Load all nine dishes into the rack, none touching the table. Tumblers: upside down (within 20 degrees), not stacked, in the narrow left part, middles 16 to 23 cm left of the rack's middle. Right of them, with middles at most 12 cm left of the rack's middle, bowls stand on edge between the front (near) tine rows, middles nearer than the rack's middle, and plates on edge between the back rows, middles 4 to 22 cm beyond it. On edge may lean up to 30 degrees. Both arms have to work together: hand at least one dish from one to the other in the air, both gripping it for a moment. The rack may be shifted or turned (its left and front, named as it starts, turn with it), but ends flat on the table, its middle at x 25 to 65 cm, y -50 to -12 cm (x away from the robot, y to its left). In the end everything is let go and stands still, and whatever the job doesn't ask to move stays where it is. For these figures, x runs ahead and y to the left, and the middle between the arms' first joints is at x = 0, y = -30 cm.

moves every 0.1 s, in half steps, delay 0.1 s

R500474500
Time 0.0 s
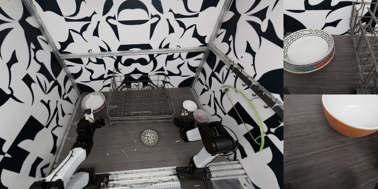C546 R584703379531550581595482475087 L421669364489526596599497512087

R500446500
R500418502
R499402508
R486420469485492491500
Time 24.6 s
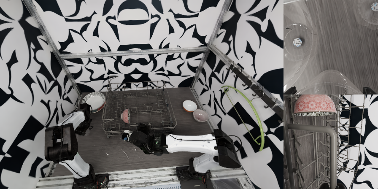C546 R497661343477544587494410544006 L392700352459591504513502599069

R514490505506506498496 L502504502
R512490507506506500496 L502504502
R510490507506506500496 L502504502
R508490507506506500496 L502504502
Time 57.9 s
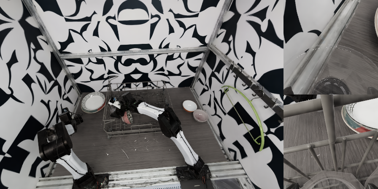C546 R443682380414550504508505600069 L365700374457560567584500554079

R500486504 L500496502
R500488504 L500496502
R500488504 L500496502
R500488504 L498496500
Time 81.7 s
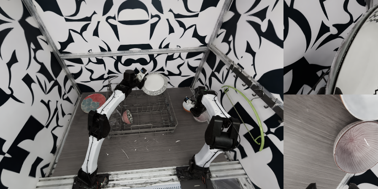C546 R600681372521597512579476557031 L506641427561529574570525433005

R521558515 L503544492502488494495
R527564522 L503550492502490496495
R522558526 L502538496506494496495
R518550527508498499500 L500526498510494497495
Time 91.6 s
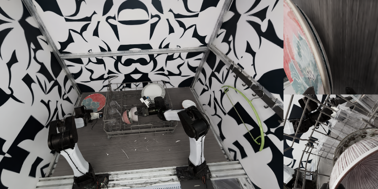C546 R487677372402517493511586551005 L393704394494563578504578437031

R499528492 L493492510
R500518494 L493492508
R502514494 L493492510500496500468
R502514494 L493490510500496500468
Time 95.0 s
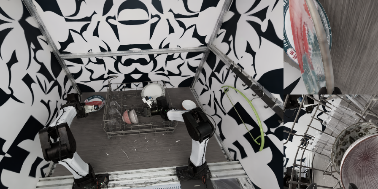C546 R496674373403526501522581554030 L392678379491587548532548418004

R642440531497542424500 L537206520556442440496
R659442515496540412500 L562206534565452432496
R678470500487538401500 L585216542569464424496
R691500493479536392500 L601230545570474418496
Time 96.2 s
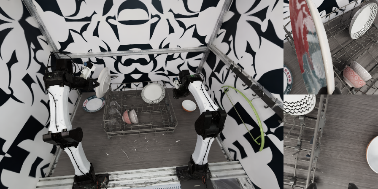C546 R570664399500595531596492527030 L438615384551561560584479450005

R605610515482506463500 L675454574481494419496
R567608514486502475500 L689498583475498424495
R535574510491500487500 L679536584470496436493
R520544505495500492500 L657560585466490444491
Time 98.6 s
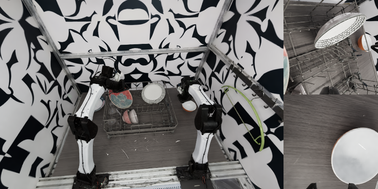C546 R583680403515595528594478527030 L476641400565564542575438478000

L500512498
L500512498
L500512498
L500512498
L498510498
L500508498
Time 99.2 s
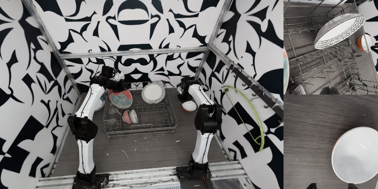C546 R583680403515595527594478527030 L476642400564564542576438478000

hold
hold
R508520505496502498500 L490480497514502503500
R514542507494502498500 L480460497530502504500
R519566509490504497500 L460420493557504512514
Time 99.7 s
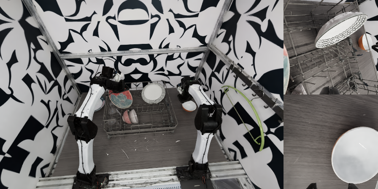C546 R583680403515595527594478527030 L476643399564564541576439478000

R523588514488504499500 L444382494585506518505
R521600515488502499500 L408374498600506537500
R517602517490502499500 L384386500605504553500
R513592515494500498500 L360416503600500569509
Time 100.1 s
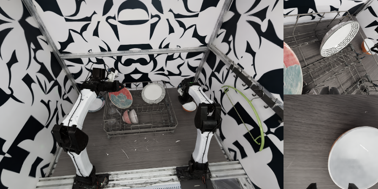C546 R586689404515596523594479526030 L464629394559551562581460457000

R511582519 L348444502593498580509
R513578517 L342470502580496592509
R515580517 L338480501572494599500
R513568513 L336494499563494608507
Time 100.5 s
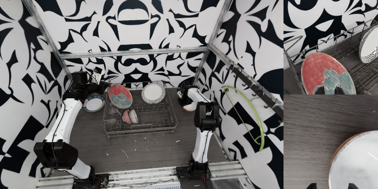C546 R587695405516596524594478526030 L438625392538542582588510454012

R507554509 L334504497555492612505
R504542506 L344538496545494613507
R504538504 L358564495536496615505
R504538500492500499470 L386604496523500608506
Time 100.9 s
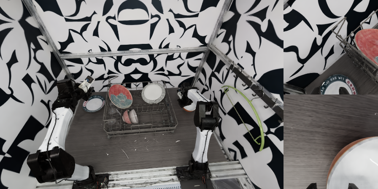C546 R588697407516595525594478525030 L412633389514539591572559464020

R504540500492500499470 L410624500515504599500
R502534498494500500489 L430634501510506591505
R502530498494500500500 L438634500506508585500
R502530496494500500500 L450632501503508572500
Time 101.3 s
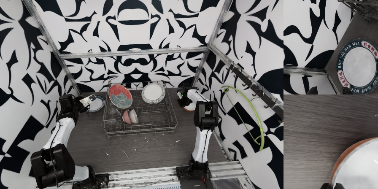C546 R588698407516595526594477525003 L400659385501543590541582461026

R501530492492500501500 L462638503500510562500
R501528490490500501498 L480646507493510550500
R501526486490500501498 L489644509491512540500
R501526484490500501498 L489602539496508530500
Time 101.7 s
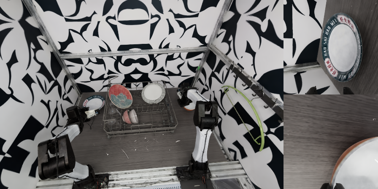C546 R589699409517595527594476525003 L397685382495550587520585452026

R501526482490500501498 L488566565503504520500
R501526482490500501498 L490522561509502515500
R499526482490500501498 L493492550513502513500
R499526482490500501498 L492478532511500509500
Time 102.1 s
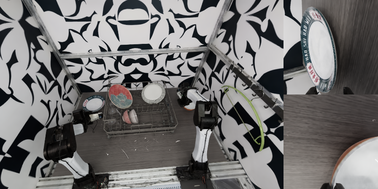C546 R589699409517595527594476526003 L396695387494551586514585450026

R499526482490502501498 L494484524508500507500
R499526482490502501498 L497490520506500504500
R499526482490500501498 L497494518504502504500
R499526482490500501498 L499498514
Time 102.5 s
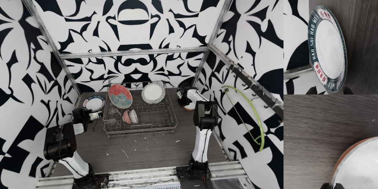C546 R589699409517595527594476526003 L396693389493548587512587453026

R499526482490500501498 L499504508
R499526480490502501498 L502506502
R499526480490502501498 L502504500
R499526480490500501498
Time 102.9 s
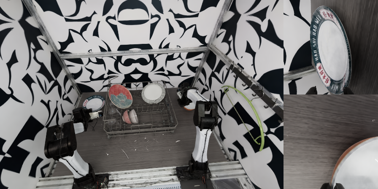C546 R589699409517595527594476526003 L396693390493548587511587453026

R499526480490500501498
R499526480490500501498
R499526480490502503520 L488522497492500503500
R499526480488502503520 L478542493482502507500
R499528482488496503514 L472560498478502507500
R499504492494492504500 L472570502474502506500
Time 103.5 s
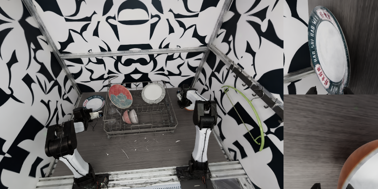C546 R589706406517597520594478527022 L395696392493551586507586449026

R496490502500488504500 L477560511480500505500
R498492504498486504500 L485548517486500503500
R496492506500488504500 L491532517492500499500
R495486508502492504500 L491522517
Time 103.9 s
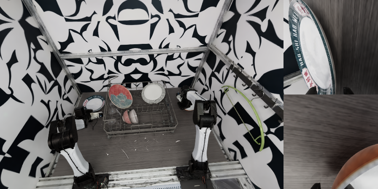C546 R590708405515597518593480532022 L392704395493557582505582443026

R493478510504494502478 L491518515
R493478510504496502478 L493516516
R486490499502498506490 L495518516494498498500
R481492491497496510494 L497520516494498498500
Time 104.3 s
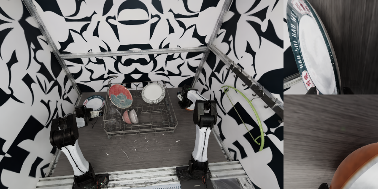C546 R592706408518596521591476532007 L390705400492556582505583444026

R479492491497496510494 L501520508494498498500
R479492491497496510494 L502516502
R477492490497496510494 L502512494496498498495
R477492490497496510494 L501512492496498498495
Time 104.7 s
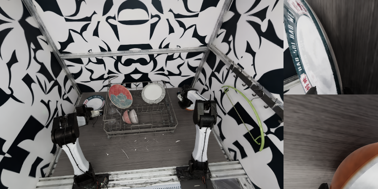C546 R592706408518596521591475532007 L390706401492557582505582443025

R477492490497496510494 L501514490496498498487
R481492491497498510494 L501514490496498498489
R481492491497498510494 L503514490496500496482
R481492491497498510494 L503512490498500496487
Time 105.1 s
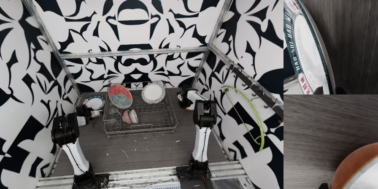C546 R592706408518596521591476533007 L390707401492558581505581442004

R482494493497498510494 L503510492
R488494495500500506494 L503510492
R492496495 L503508492
R494496498 L503510492
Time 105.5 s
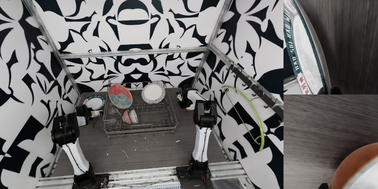C546 R590705407514597520592479534007 L390707401492558581505582442004

R496498498 L503510492
L503508492
L503508492
L504506494
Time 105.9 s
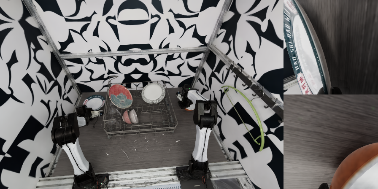C546 R590705407513597520592481534007 L390707401491557582505582443004

L504506494
L504506494
L504506494
L504506496
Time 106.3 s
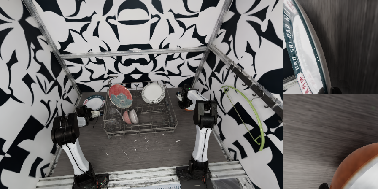C546 R589705406513597520592481533007 L390707401492557582505582443004

L504506496
L504506496
L502506496
L502506496
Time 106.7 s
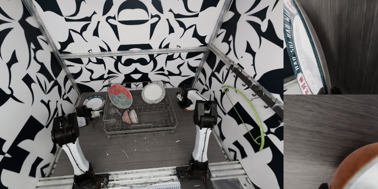C546 R589705406513597520592481533007 L390707401492557582506582443004

L500506496
L502504496
L500504496
L500504496
L500504496
L500504496
L500504496
L500504496
L500504498
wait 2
R502476502
R502452502
R502412502
R503372512
R491336515513500515494
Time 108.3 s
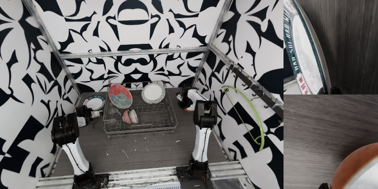C546 R589699404512598514593484534007 L390707400492557582506582443004

R476322504514502529494
R447322480515502553494
R426322461513504569494
R405328454515504579494
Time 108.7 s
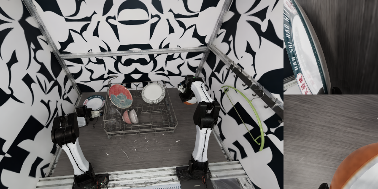C546 R581677404492598518594502533007 L390707400492557582506582443004

R387326454519504581494
R364334461519500581494
R354340468521500580494
R336358471519494577494
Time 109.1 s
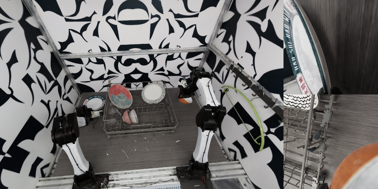C546 R565659397457588520588537529007 L390707400493557582506582443004

R326372470517492573494
R324404462507490571494
R328426461501490568494
R349464452490492561494
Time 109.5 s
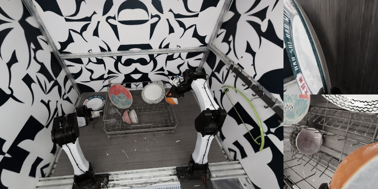C546 R537650387431571512571565527007 L390707400493557582506582443004

R367488447484492557494
R405496458489496545494
R430494471496498536494
R460468499510500527494
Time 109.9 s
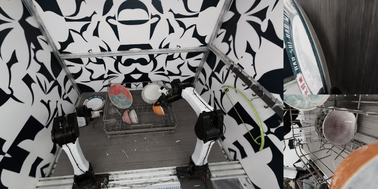C546 R520661374418558495557582510007 L390707400493557581506582443004

R477450515521500521494
R486438523527500518494
R491442519527498516494
R493446516525498514494
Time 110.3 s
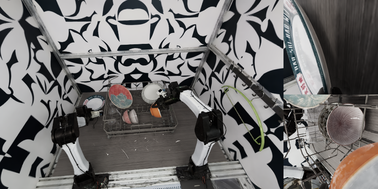C546 R518660374416555496554584509007 L390707400493557581506582443004

R495450514525498512494
R497456512521498509494
R499468510516498507494
R499484508510498503494
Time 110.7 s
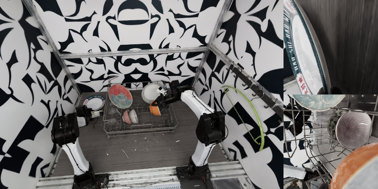C546 R517655375414551499550585516007 L390707400493558581506582443004

R499494508506500500494
R499496508
R500498506
hold
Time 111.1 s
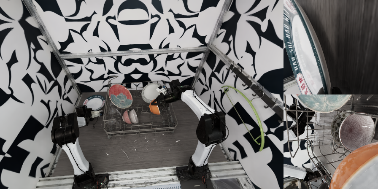C546 R517654376413550500549585518007 L390707400493558581506582443004

hold
hold
R502504500
R502504502
hold
R502504500
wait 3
R506520504498498498494
R509536509
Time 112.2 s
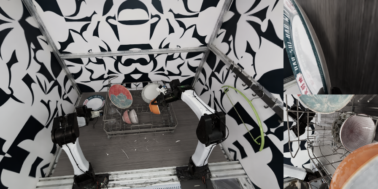C546 R517653376413550501549585519007 L390707400493558581506582443004

R509554509
R508570507
R504582502494498500494
R502584502494498500494
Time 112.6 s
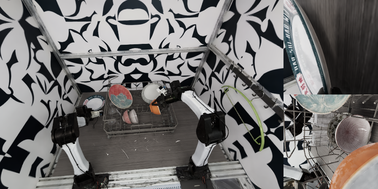C546 R518659376414551500550584520007 L390707400493558581506582443004

R502580504
R502576506
R502570504
R502566504
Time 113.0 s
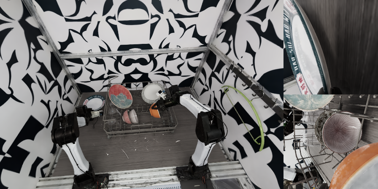C546 R518669376414551500550584521007 L390707400493558581506582443004

R500560502
R500556502
R500554500
R502554500
